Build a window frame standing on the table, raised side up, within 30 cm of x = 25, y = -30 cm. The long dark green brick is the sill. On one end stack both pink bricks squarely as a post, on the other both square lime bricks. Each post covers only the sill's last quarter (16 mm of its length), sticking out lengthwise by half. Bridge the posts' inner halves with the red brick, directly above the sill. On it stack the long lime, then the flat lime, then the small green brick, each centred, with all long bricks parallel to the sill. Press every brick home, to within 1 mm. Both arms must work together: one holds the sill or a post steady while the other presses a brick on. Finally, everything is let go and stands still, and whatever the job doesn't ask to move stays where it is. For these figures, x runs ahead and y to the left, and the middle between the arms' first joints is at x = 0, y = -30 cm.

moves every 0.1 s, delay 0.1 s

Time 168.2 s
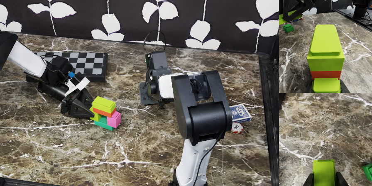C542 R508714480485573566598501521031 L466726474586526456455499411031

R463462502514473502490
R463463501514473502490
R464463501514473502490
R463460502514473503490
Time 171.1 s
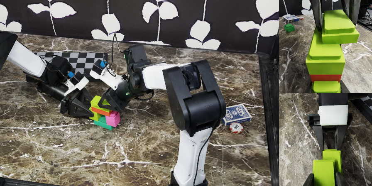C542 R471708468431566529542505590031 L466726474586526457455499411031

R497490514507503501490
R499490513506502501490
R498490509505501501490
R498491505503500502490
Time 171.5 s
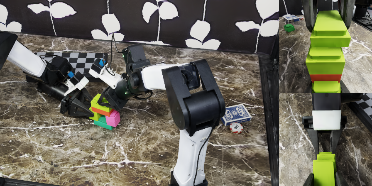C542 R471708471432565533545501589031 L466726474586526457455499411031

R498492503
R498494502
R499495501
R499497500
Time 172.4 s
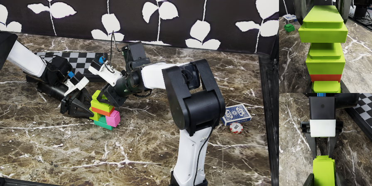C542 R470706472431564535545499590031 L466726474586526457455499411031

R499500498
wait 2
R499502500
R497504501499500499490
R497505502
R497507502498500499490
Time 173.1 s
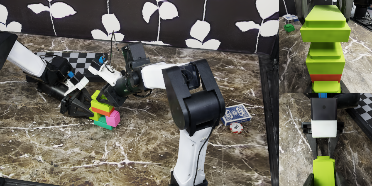C542 R470706472431563534544500590031 L466726474586526457455499411031

R498509501497500498490
R498511500497500498490
R499511499497500498490
R499510498497500498490
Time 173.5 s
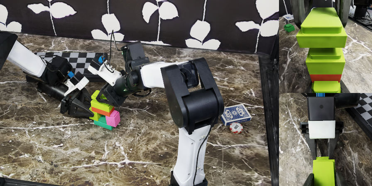C542 R470707472431564534544501590031 L466726474586526457455499411031

R499509498
R499508498
R499507498
R499507498
R499507498
R500506499
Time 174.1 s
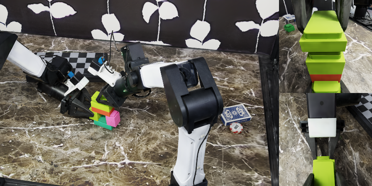C542 R470708472431565532544502590031 L466726474586526457455499411031

R500504500
R501502500
R501502500
R501502500
R501502500
R501502500
R501502500
R501502500
R501502500
R501502500
R501502500
R500502499
R499502499500499500490
R499502499
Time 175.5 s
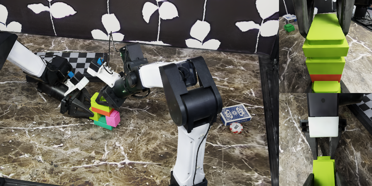C542 R469709472432565532544502590031 L466726474586526457455499411031

R499502500
R499502499
R499502499
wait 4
R500505498499499499490
R501508496497500498490
R503512495497500499490
R504516493496500499490
R504517492496500500490
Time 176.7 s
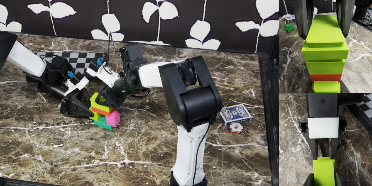C542 R469709472431565532544502590031 L466726474586526457455499411031

R505519492496500500490
R505518491496500501490
R505518491496501501490
R505518491496501500490
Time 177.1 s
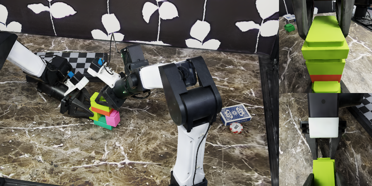C542 R469709473429562533543502590031 L465726474586526457455499410031

R505518491495501498490
R505517491495501498490
R505516491494501498490
R505517491493501495490
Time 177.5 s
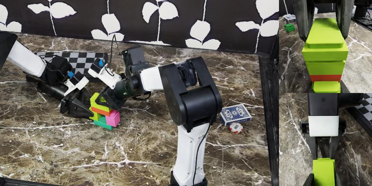C542 R469709473428561534543501590031 L465726474586526457455499410031

R505516491492501493490
R505515492492501492490
R504515492492500491490
R504513492493500492490
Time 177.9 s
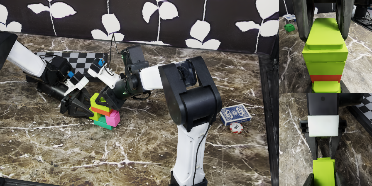C542 R469710473430564532543502590031 L465726474586526457455499410031

R504512493494500494490
R502505496497500497490
R500499498500500500490
R500499498
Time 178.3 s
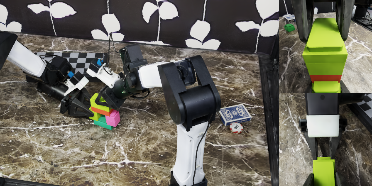C542 R469710473431565532544502590031 L465726474586526457456499410031

hold
R501501498
R501501498
R501501497
R501501497
R501501498
R501501498
R501501498
R501500498
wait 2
R501500499500500500514
R500500499500500500514
R500500499500500500512
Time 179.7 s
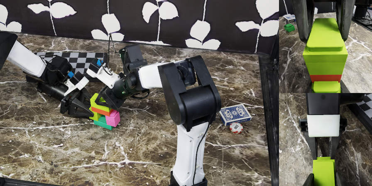C542 R470712471433568530544504590043 L466726474586526457455499410031

R497492505503499502500
R495488507504499503500
R495488507504499503500
R499484506504499503521
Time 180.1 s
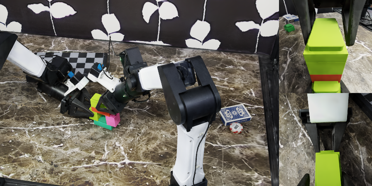C542 R470713470433569530544504590043 L466726474586526457455499411031

R503480504504499503521
R510470499503501502512
R516461494503501502500
R527462492503506502500
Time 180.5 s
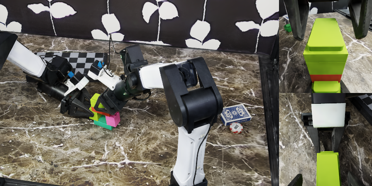C542 R472707469433567531545503589064 L466726474586526457455499411031

R535470489502510502500
R540490485500511501500
R543509482497512500500
R544520483495512500500
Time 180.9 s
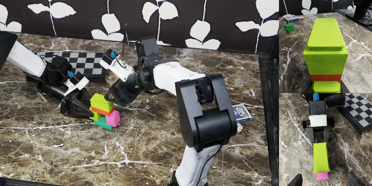C542 R483699466436564542554499584064 L466726474586526457455499411031

R531516488496509500500
R530511489498508500500
R532510488500508501500
R539513485500510501500
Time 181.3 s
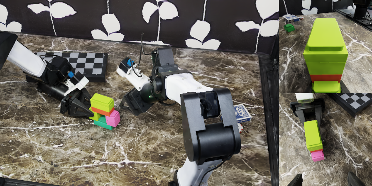C542 R494703463441566547563501578064 L466726474586526457455499411031

R529510488500507501500
R527510490500505501500
R530512491500506501500
R538516489500508501500
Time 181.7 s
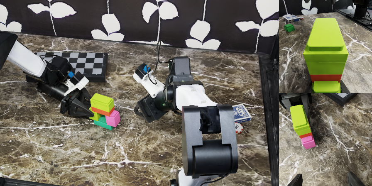C542 R506707460446566553571501570064 L466726474586526457455499411031

R538516496500508501500
R535516505501508501500
R533516512501507501500
R532517517501507501500
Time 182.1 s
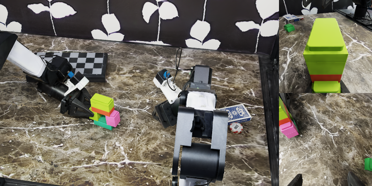C542 R519712460454567559580502560064 L466726474586526457455499411031

R533515522502507501500
R534513525503508501500
R524505521505505500500
R524500524507505499500
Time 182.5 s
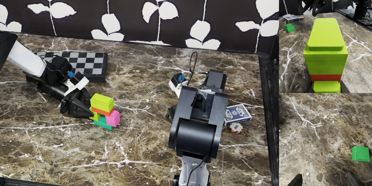C542 R529719465459568561586505552064 L466726474586526457455499411031

R523497524507505499500
R526500524506506500500
R523501521504505500500
R519500518504504500500
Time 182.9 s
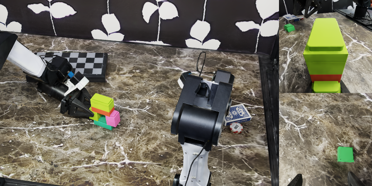C542 R535721470463567565588503547064 L466726474586526457455499411031

R515498515504503500500
R513499512504503500500
R512499510503503500500
R512499510502503501500
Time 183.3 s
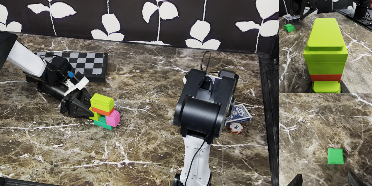C542 R539722473465566566589501545064 L466726474586526457455499411031

R512499510502504501500
R512500510502504501500
R512500509502504501500
R510500508502503501500
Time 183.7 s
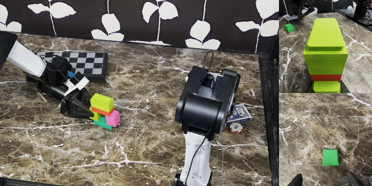C542 R541722475467566567590502543064 L466726474586526457455499411031

R508498507502502500500
R506498506
R506498505
R506498504
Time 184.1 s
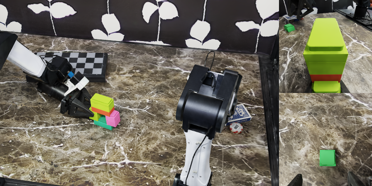C542 R541722475467565568590501543064 L466726474586526457455499411031

R505499504
R504498503
R502499502
hold
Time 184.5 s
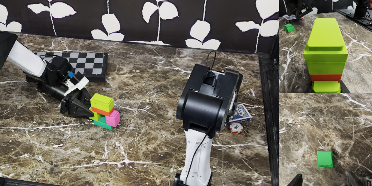C542 R543722476468565569591500542064 L466726474586526457455499411031

hold
hold
hold
R495508507500501501500
R492515513
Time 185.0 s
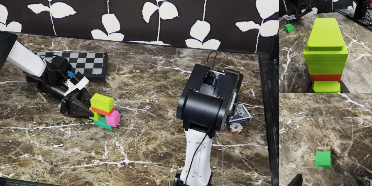C542 R543722477468565569591501541064 L466726474586526457455499411031

R490519516
R490518516
R495510512501502498500
R498508510501502497500
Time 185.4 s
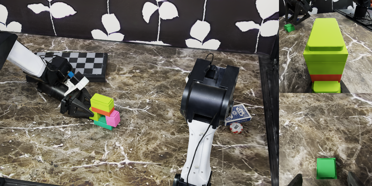C542 R540729481466565568591504541064 L466726474586526457455499411031

R499507509501502497500
R498510508500502497500
R498510507
R499508507
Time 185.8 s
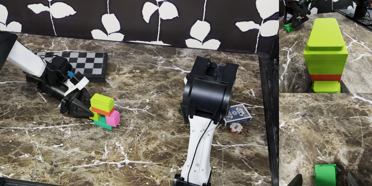C542 R539731483467565569591503540064 L466726474586526457455499411031

R500508506
R500508505
R499507504
R499504502
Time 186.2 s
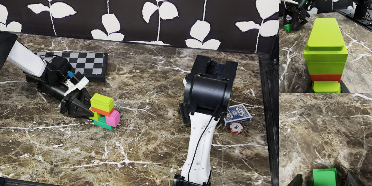C542 R539733484468564569592503540064 L466726474586526457455499411031

R499502501
R500502500
R499503500
R499503500
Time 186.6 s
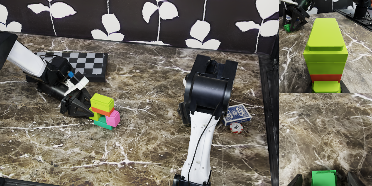C542 R539733485468564570592502540064 L466726474586526457455499411031

R499503499
R500503499
R500502498
R500502498
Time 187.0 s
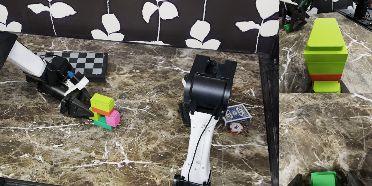C542 R539733485470565570592501539064 L466726474586526457455499411031

R499502498
R499502498
R499502498
R499502498
R499502498500499501460
R499501498500499501460
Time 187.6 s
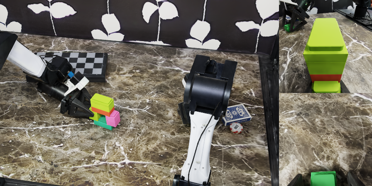C542 R539733485470565570592501539045 L466726474586526457455499411031

R499501499500500500460
R499500499500499501469
R499500499500500501470
R499500499500499501470
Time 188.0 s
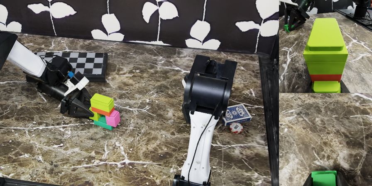C542 R539734485470565570592500539031 L466726474586526457455499411031

hold
hold
R499494499
R499488499
R488475497500497500490
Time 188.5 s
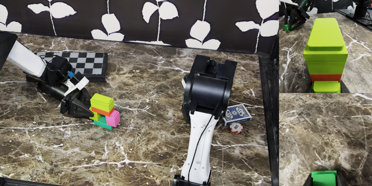C542 R538734484469565569592502540031 L466726474586526457455499411031

R477463495500494499490
R460452494502488499490
R448450492502485499490
R442454488501483499490
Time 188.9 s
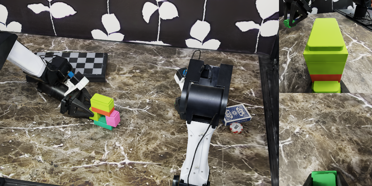C542 R527723482462564566587501549031 L466726474586526457455499411031

R441457485500483499490
R442458484500483499490
R442456485500483499490
R443455485501484499490
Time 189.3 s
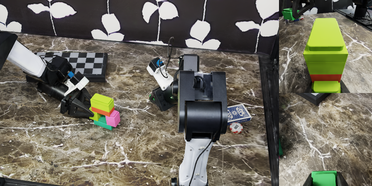C542 R506711477448564556574501567031 L466726474586526457455499411031

R443455485501484499490
R444456485501485499490
R445455486501486499490
R451465488501487499490
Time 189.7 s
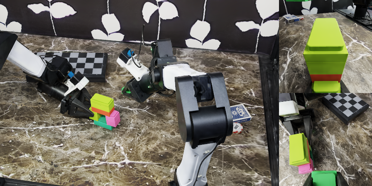C542 R485698473436563544557501582031 L466726474586526457455499411031

R460477490500488498490
R476491494499493498490
R485505499499496498490
R490509503501497499490
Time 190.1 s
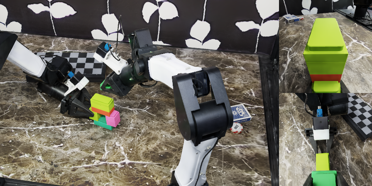C542 R474695470431564535547502588031 L466726474586526457455499411031

R490510506502497499490
R490509507503497500490
R490507506504498500490
R491504505504499500490
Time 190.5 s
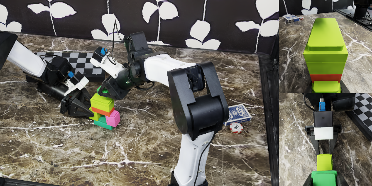C542 R472700471431565532545503589031 L466726474586526457455499411031

R492502505505499500490
R493501506504500500490
R495503507504500500490
R496503507504501500490
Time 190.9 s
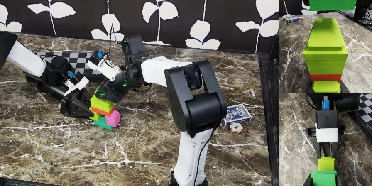C542 R470702471430564532543502590031 L466726474586526457455499411031

R498503505503501500490
R498499505503501500490
R498497505503501500490
R499496505503501500490
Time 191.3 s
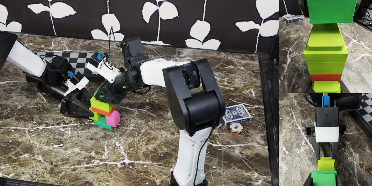C542 R469703471430564532543502590031 L466726474586526457455499411031

R499496504503501500490
R499496504
R499497503
R500498502
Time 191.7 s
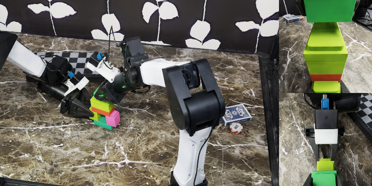C542 R469703472430563533543501590031 L466726474586526457455499411031

R500498502
hold
hold
hold
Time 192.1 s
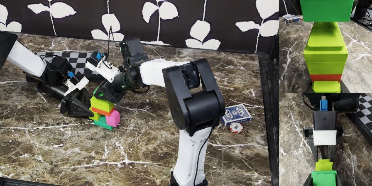C542 R469703472431564534544500590031 L466726474586526457455499411031

hold
R501502499499500500490
R502504499499501499490
R502504499
R502506499
R501507499498500499490
R501508499
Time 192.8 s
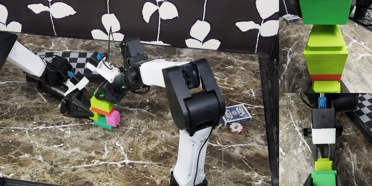C542 R469704472431564534545500589031 L466726474586526457455499411031

R501509499497500499490
R501509499497500499490
R501508499
R501506499
R501506499
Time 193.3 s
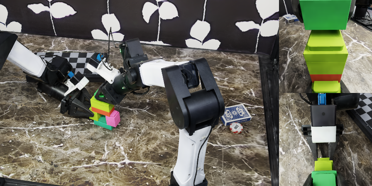C542 R469705472432565534545501589031 L466726474586526457455499411031

R501505499
R501504499
R501502499
R501501499
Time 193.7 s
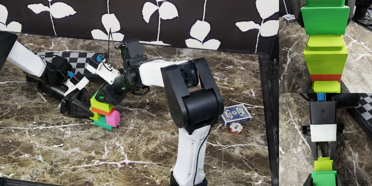C542 R469706472432566533545501589031 L466726474586526457455499411031

R501502499
R501501498
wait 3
R501504498498500499490
R502508496497500498490
R503512495496500498490
R504516494494500497490
R504517493494500497490
R504518492494500496490
R504518492494500496490
R504518492494500496490
R505518492494500496490
R505518493494500496490
R505518493494501496490
R504518492494500496490
R502509496497500498490
R500498500501500500490
hold
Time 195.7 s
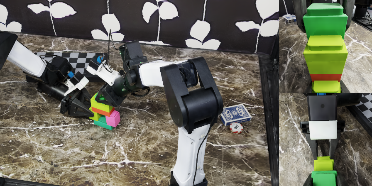C542 R469707472432566533545502589031 L466726474586526457455499411031

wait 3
R500499500500500500514 L500500500500500500514
R500499500500500500514 L500500500500500500514
R500499500500500500512 L500500500500500500513
R498491505503500502500 L501494500
R496486508506500503500 L502491500500501496500
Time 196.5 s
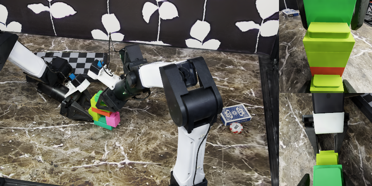C542 R471710470434569529545505589043 L465728474586530457456498410044

R496486508506500503500 L502491500500501496500
R499483506505500503521 L496488503500501496519
R503480503505500503521 L490486506500501496519
R511475498504500502511 L480480511500501496510
